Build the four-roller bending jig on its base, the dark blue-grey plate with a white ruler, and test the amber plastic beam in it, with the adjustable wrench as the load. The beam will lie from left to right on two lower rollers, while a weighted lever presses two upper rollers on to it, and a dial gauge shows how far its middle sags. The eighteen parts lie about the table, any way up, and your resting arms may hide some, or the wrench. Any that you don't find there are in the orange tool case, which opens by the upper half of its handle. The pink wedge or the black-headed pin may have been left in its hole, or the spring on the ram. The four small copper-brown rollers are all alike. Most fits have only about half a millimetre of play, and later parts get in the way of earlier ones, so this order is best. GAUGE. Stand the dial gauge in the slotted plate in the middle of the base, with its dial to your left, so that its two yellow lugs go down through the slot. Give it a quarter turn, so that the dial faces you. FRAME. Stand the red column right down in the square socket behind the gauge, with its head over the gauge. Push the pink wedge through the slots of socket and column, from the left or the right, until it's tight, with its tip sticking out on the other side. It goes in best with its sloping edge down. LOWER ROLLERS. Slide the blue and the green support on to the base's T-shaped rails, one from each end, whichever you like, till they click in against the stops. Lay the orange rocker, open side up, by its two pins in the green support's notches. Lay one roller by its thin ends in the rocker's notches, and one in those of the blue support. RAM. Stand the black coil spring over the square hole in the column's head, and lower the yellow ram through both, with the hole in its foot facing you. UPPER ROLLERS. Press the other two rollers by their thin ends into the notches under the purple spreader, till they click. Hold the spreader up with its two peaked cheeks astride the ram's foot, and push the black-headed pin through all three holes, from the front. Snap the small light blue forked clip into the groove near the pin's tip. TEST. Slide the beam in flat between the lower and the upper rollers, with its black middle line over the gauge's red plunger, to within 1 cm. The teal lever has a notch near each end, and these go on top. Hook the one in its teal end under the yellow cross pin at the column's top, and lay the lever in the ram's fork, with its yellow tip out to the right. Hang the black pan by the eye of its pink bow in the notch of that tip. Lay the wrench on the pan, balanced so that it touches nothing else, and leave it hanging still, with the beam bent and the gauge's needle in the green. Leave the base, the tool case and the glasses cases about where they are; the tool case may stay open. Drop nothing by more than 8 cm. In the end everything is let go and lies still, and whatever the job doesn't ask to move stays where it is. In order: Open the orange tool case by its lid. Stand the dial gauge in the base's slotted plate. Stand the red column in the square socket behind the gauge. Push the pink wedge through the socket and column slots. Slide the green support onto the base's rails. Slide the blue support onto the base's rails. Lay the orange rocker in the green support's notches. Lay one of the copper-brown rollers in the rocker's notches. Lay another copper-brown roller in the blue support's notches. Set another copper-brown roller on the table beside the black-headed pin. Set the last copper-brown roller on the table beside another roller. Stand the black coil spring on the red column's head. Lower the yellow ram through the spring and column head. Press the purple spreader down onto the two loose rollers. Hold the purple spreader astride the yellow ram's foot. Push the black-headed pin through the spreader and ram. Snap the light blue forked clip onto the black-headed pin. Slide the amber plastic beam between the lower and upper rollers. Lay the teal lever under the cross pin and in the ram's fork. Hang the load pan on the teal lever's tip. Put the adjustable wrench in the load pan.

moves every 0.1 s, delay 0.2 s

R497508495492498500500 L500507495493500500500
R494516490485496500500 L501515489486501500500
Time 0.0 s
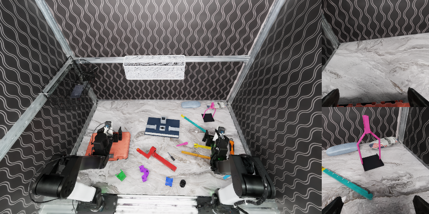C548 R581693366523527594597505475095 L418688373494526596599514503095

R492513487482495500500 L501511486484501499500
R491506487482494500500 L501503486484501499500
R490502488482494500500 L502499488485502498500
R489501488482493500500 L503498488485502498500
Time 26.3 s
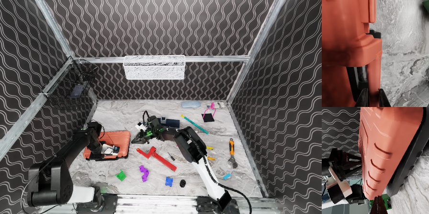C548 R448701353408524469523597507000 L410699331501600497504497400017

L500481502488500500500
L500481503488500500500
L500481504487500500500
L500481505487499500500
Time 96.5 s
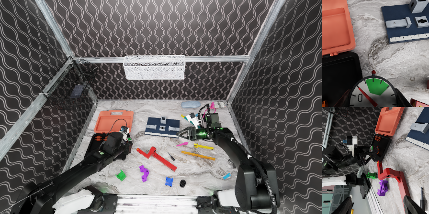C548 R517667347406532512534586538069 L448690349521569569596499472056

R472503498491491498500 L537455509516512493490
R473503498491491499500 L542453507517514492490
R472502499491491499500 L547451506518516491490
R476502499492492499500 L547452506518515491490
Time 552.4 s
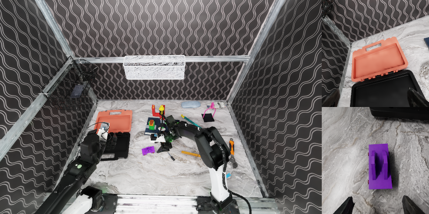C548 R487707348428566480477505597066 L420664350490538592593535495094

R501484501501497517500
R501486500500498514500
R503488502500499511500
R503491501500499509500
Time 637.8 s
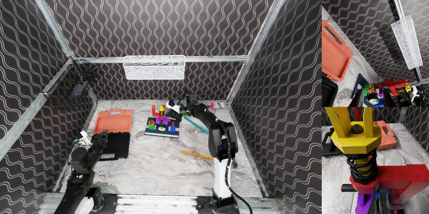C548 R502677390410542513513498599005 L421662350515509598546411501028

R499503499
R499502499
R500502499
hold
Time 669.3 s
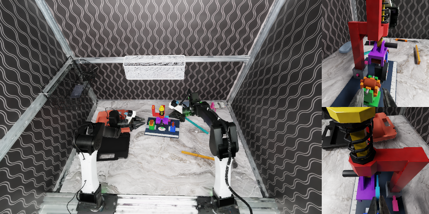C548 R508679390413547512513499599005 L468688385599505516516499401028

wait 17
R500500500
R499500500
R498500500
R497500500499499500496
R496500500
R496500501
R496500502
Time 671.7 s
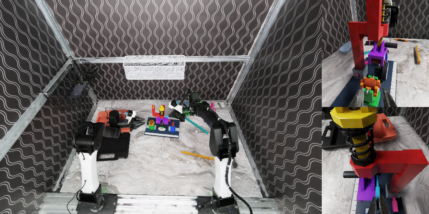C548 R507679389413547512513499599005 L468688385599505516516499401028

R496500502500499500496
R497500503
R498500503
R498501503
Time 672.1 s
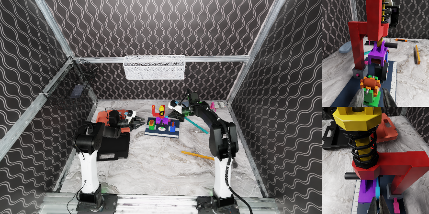C548 R506678389412547511512499599005 L468688385599505516516499401028

R499502503
R499502503
R498503502
R499506501
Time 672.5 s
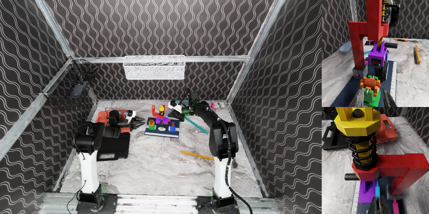C548 R506677389412547512512498599005 L468688385599505516516499401028

R499508500
R500506500
R500506500
R501505500
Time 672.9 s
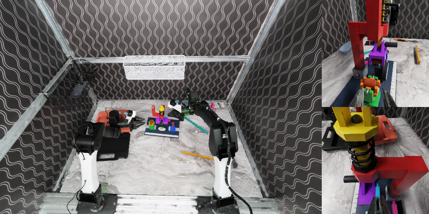C548 R506677390412546511512498599005 L468688385599505516516499401028

R501505500
R501505500
R501505500
R500505500
R500505500
R500505500
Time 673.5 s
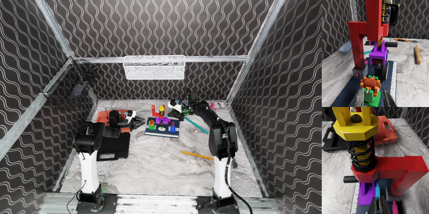C548 R506677390412546511511499599005 L468688385599505516516499401028

R503504500
R506504501
R508503501498501499496
R510502501498502498496
R512502501498502498496
R512496501
R511491502
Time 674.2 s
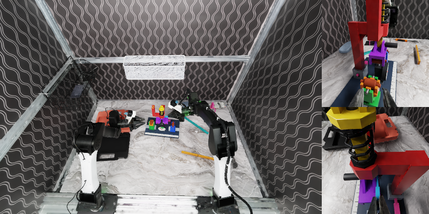C548 R507680389412547509512502599005 L468688385599505516516499401028

R511491503
R508490503
R506489503
R503489502503501501496
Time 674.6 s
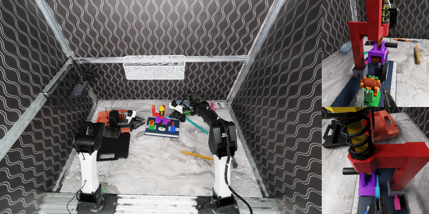C548 R509681389413548509512503599005 L468688385599505516517499401028

R500488502503501501496
R499489502503501501496
R500489502
R500489502
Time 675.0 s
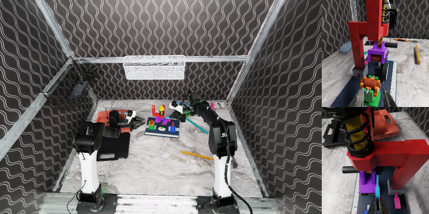C548 R509681389413548509512503599005 L468688385599505516517499401028

R498490502
R498490502
R497490501
R497490500
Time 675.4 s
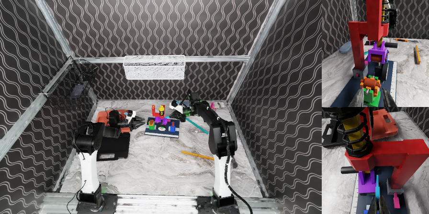C548 R509681390413549510513503599005 L468688385599505516517499401028

R498490500
R499490500
R499490500
R499490500
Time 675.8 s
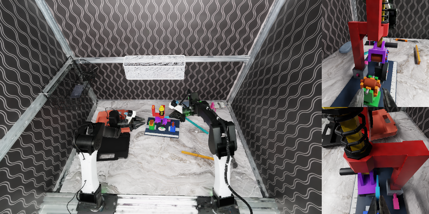C548 R508681390413549510513502599005 L468688385599505516517499401028

R499491499
R500491499
R500490499
R500489499
R500489499
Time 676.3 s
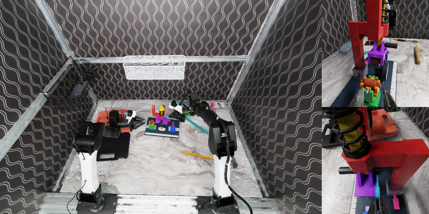C548 R508682390413549510513503599005 L468688385599505516517499401028

R500489499
R500491499
R499495499
hold
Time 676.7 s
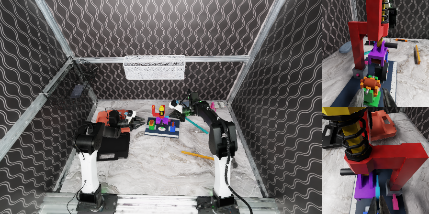C548 R508679390413548511514501599005 L468688385599505516517499401028

hold
hold
hold
hold
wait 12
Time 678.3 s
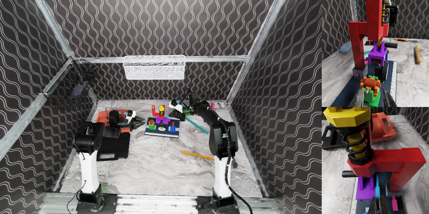C548 R508679390413548511513501599005 L468688385599505516517499401028

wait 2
R499501500
R498501499
R498501499
R497501499500499500496
R498499499
R498499500
R498499499
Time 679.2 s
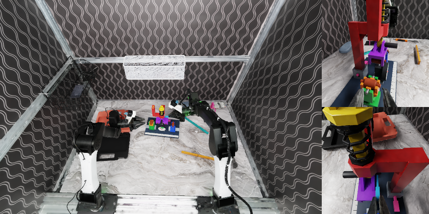C548 R507679390413548511513501599005 L468688385599505516517499401028

R497499499
R497499499500499500496
R498499500
hold
hold
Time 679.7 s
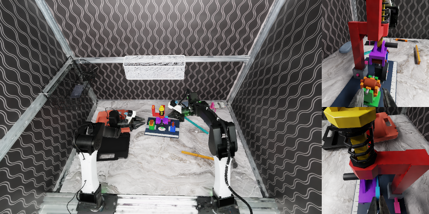C548 R506679389413548510512501599005 L468688385599505516517499401028

hold
hold
hold
hold
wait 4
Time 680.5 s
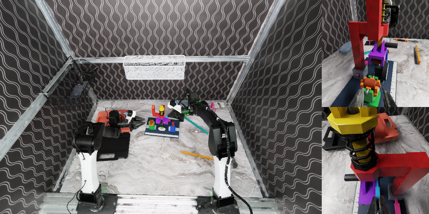C548 R506678389413548510512501599005 L468688385599505516517499401028

hold
R501502501
R500501501
R499501501
hold
R498501501
R498501501500499500496
R497501501
R497502500
R498502499
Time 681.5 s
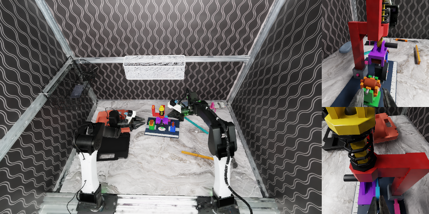C548 R506678390412547510512501599005 L468688385599505516517499401028

R498501500
R498501500
R498501500
R498501500
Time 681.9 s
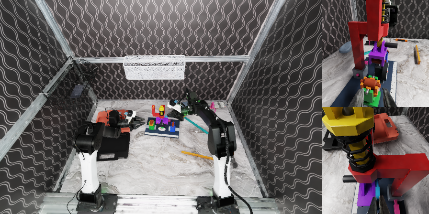C548 R505679390412547509511501599005 L468688385599505516517499401028

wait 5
R498501500
R497501499
R497501499
R497502500500500500496
R497502500
R497502500
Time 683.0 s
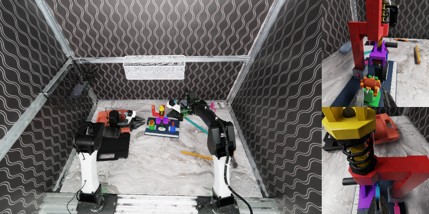C548 R504679390412547509510501599005 L468688385599505516517499401028

R497501500
hold
hold
hold
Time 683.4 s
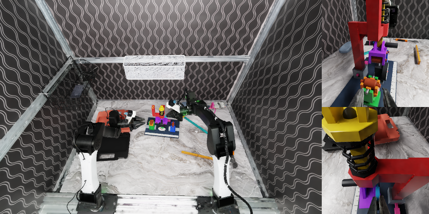C548 R504679390412547508510501599005 L468688385599505516517499401028

hold
hold
hold
hold
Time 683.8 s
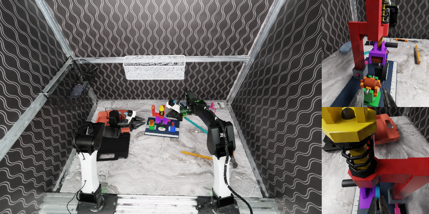C548 R504679390412547509511502599005 L468688385599505516517499401028

hold
R500501500
hold
R501501500
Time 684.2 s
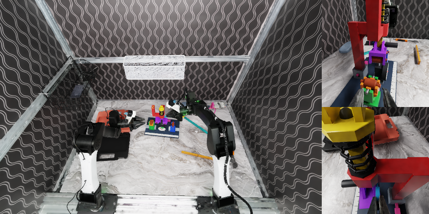C548 R504679390412547509511502599005 L468688385599505516517499401028

R502501501
R502501501
R502501502
R502501502
R502500502
R502500502
R502500502
R502500502
R502500502
R502500502
R502501501
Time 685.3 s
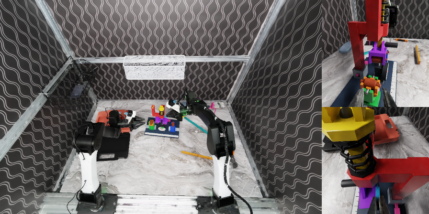C548 R504679390412547509511502599005 L468688385599505516517499401028

R502500501
R502501501
R502500501
R502500501
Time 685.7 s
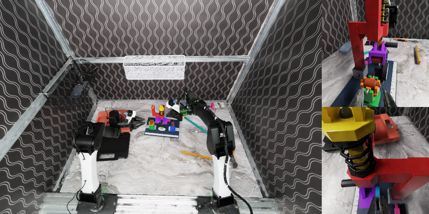C548 R504679390412547508510501599005 L468688385599505516517499401028

R502500501
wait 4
R501500501
R501501501
R501501502
R502501502
R501501502500500500514
R500500501500500500511
R500500500500500500509
hold
R501497500
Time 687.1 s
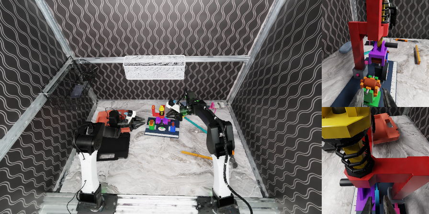C548 R504680390412547508510502599016 L468688385599505516517499401028

R500496500
R500496500
R500497500
R500497500
R500497500
R500497500
R500497500
R500497500
R500497500
R500497500
R500497500
R500497500
R500497500
R500497500
R500497500
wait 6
R502499499
R505499498500499500500
R511499496
R516498495
R513498495
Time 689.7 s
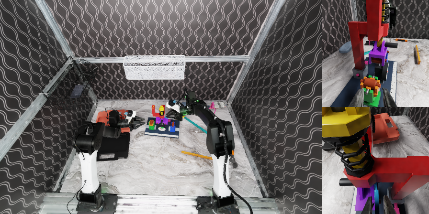C548 R504680390412547508510501600016 L468688385599505516517499401028

R512498494
R510498493498498501500
R510498493497498501500
R509497493497498501500
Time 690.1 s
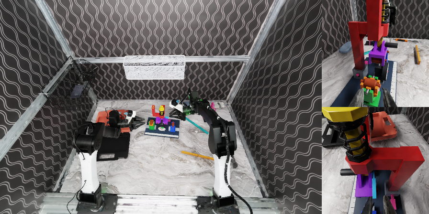C548 R509679391413548509510500599016 L468688385599505516517499401028

R508498494497499502500
R507500494497499502500
R507500495497499503500
R506499495497499503500
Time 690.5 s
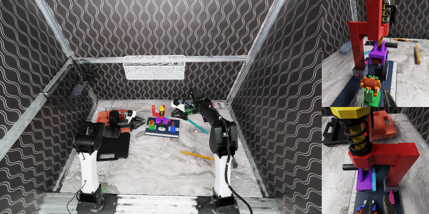C548 R512678391414549510511499599016 L468688385599505516517499401028

R503498495498499503500
R500498495498499503500
R498498495498499503500
R498498495498499503500
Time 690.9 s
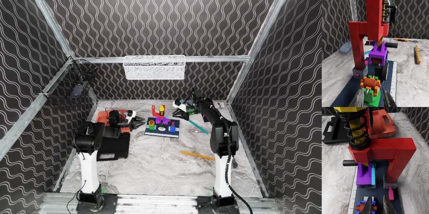C548 R514678391414549510511499599016 L468688385599505516517499401028

R498499494497499503500
R499500495497499502500
R499502495497499501500
R500503497
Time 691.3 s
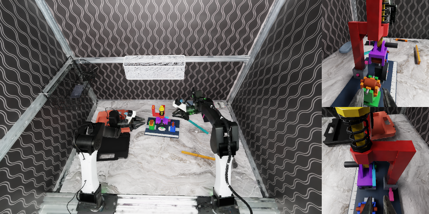C548 R513677390412547509510500599016 L468688385599505516517499401028

R500503498
R500503499
R500503500
R500503500
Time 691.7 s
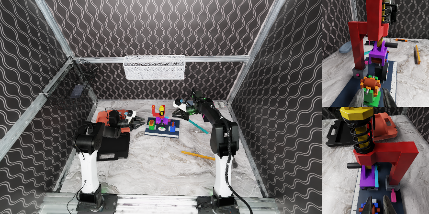C548 R513677389412547508510501600016 L468688385599505516517499401028

R500503501
R500503501
R500503501
R500502501
R500502501
R500502501
R500502501
R500502501
R500502501
R501502501
R501502501
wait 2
R506501497500502499500 L501507493499500504500
R512500493501504498500 L503513485498501507500
R523498483501506497500 L506516473498502512500
R531488476502508496500 L509512462499504515500
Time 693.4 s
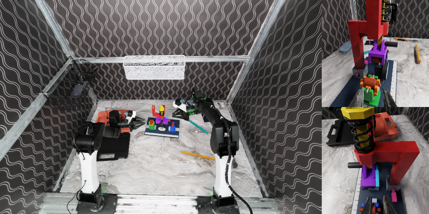C548 R514679388412548507510503599016 L468691384598507516517498401028

R532478477506508495500 L511509460500505516500
R532474477507508495500 L512510461500505516500
R531480474506508495500 L513514461499505517500
R533487471503508495500 L514516460498505518500
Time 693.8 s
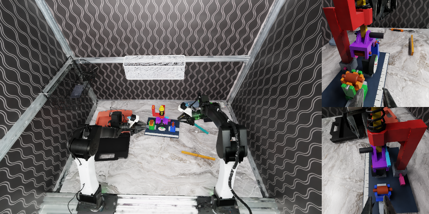C548 R524677380415550514518504598016 L471692375597520513513502401028

R525492478502506495500 L510511469498504514500
R525491478502506495500 L510509472499504514506
R527492473502506495500 L512509473499503514506
R531492466500507494500 L516509470499504516500
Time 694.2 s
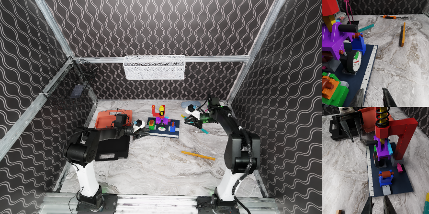C548 R533673374417552521526501597016 L477696366594534508507503400031

R525491473501505495500 L513505475499503512500
R524490473501505495500 L514506476499503513500
R526493470500505495500 L515507476498503514500
R530494464499507495500 L519508474498504516500
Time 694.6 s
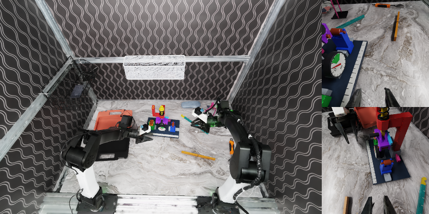C548 R542670365421555528533499595016 L483698358588547504502504400034

R533491464499508494500 L527507473499505518500
R531491464500507494500 L531504476500505519500
R523494469499505495500 L526501483501504516500
R519498472498504496500 L526503485500503517500
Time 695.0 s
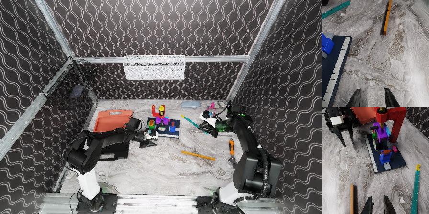C548 R553666357426557536541496591016 L493702349579561497493504400034

R516499475498503497500 L527508485498503518500
R514500478498503497500 L525510487497502518500
R510500482499503497500 L528515486496503519500
R506500485499502498500 L527518485495503520500
